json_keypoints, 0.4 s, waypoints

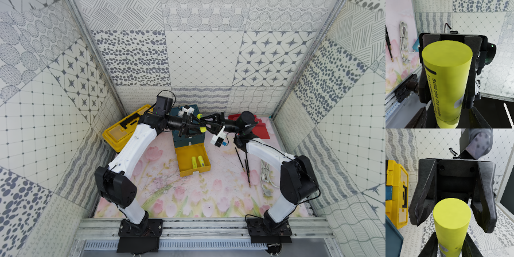R 358 15 376, 7 99 15, -1 -14 99, 24. L 317 23 377, -7 -97 -23, 0 -23 97, 46. Camera -110 63 901, 63 -1 -77, -1 -100 0
{"right": {"points": [349.6, -103.0, 358.1, 358.4, 18.6, 353.9, 357.7, 12.2, 397.3]}, "left": {"points": [325.1, 139.0, 405.0, 317.1, 14.9, 409.0, 316.7, 30.2, 345.3]}}

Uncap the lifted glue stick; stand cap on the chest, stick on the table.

{"right": {"points": [349.7, -103.0, 357.7, 358.2, 16.9, 365.7, 357.9, 13.9, 385.5]}, "left": {"points": [325.1, 136.6, 406.7, 318.7, 18.0, 386.7, 318.7, 23.0, 367.3]}}
